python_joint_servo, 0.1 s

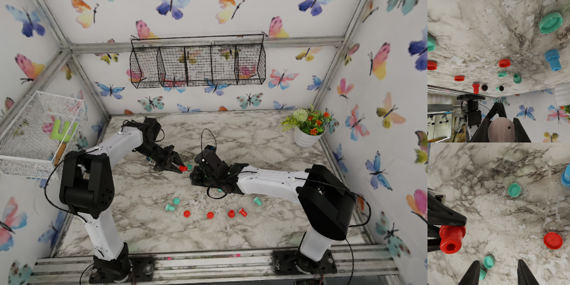R joints 53 100 63 -10 3 54, 285 55 111, 45 52 -73, 9 -83 -54, 38. L joints -12 111 84 -65 44 -79, 320 118 122, -16 -66 -73, 93 -35 11, 26. Camera -101 -6 808, 62 -1 -78, -4 -100 -1
right.servo_j([0.924, 1.745, 1.102, -0.179, 0.046, 0.945])
right.gripper.move(0.038)
left.servo_j([-0.211, 1.935, 1.471, -1.128, 0.762, -1.386])
left.gripper.move(0.026)

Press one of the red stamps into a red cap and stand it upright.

right.servo_j([0.957, 1.673, 1.019, 0.030, 0.119, 1.070])
right.gripper.move(0.037)
left.gripper.move(0.000)
